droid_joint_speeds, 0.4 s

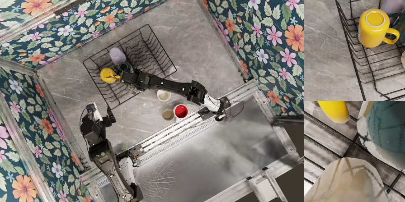R joints 46 130 118 -58 4 11, 376 57 97, 27 19 -94, 57 -82 0, 91. L joints -1 59 66 -49 10 8, 299 270 272, 72 -18 -67, -24 -97 0, 95. Camera 170 44 1216, 5 -2 -100, -48 -87 0

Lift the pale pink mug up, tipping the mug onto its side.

[0.01, -0.15, 0.29, -0.45, 0.01, 0.03, 0.05, 0.00, 0.00, 0.00, 0.00, 0.00, 0.00, 0.00]
